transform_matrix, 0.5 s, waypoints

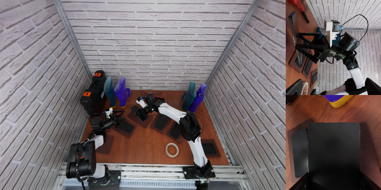R 433 62 98, 22 59 -78, 65 -68 -34, 73. L 345 184 207, 51 -86 -1, 2 0 100, 93. Camera -78 74 936, 64 -4 -77, -6 -100 1
right matrix: 0.728 0.651 0.218 0.433 0.431 -0.680 0.593 0.062 0.534 -0.338 -0.775 0.098; gripper: 0.073
left matrix: 0.859 0.023 0.511 0.345 0.511 -0.003 -0.859 0.184 -0.018 1.000 -0.014 0.207; gripper: 0.093

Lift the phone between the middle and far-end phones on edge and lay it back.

right matrix: 0.592 0.767 0.248 0.440 0.673 -0.639 0.372 0.052 0.444 -0.053 -0.894 0.062; gripper: 0.060
left matrix: 0.859 0.023 0.512 0.345 0.512 -0.003 -0.859 0.184 -0.018 1.000 -0.015 0.207; gripper: 0.094
